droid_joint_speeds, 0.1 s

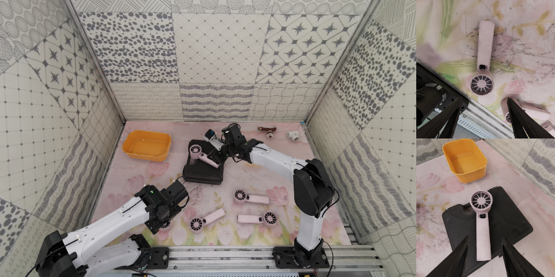R joints 36 111 86 -22 -13 -14, 403 29 145, 40 57 -72, 82 -58 0, 51. L joints -46 59 42 -71 -11 -89, 122 225 98, 14 9 -99, 69 -72 3, 78. Camera -120 62 886, 64 -1 -77, -1 -100 1

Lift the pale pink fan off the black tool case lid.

[0.01, 0.00, 0.00, 0.00, 0.00, 0.00, 0.44, 0.06, 0.01, 0.00, 0.00, 0.03, 0.00, 0.14]
